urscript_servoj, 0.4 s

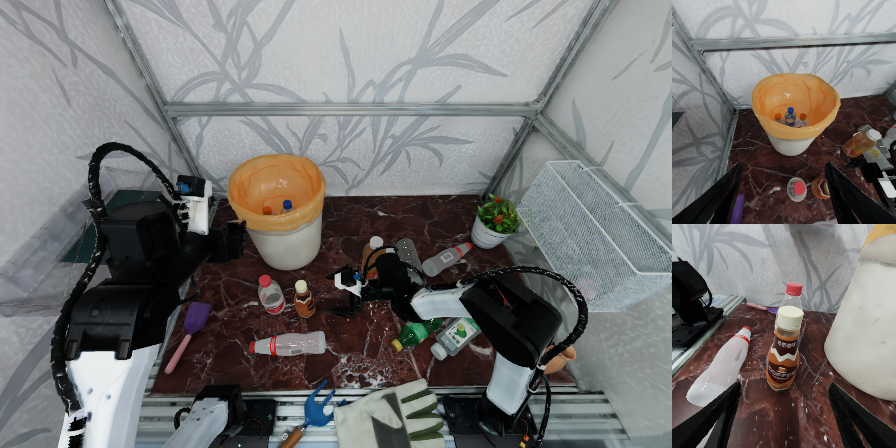R joints 40 110 46 43 -46 -22, 269 74 113, 4 97 -25, 99 -1 11, 86. L joints 0 55 79 -49 6 2, 286 282 394, 90 -9 -43, -11 -99 0, 80. Camera -49 59 795, 64 0 -77, -1 -100 0
servoj([0.6925, 1.9224, 0.8081, 0.7513, -0.8079, -0.3791]) # right
rq_move(14) # right
servoj([-0.0003, 0.9521, 1.3784, -0.8610, 0.1004, 0.0359]) # left
rq_move(30) # left

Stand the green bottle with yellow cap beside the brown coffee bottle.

servoj([0.6719, 1.6227, 0.7994, -0.0124, -0.6410, -0.7932]) # right
rq_move(13) # right
rq_move(29) # left
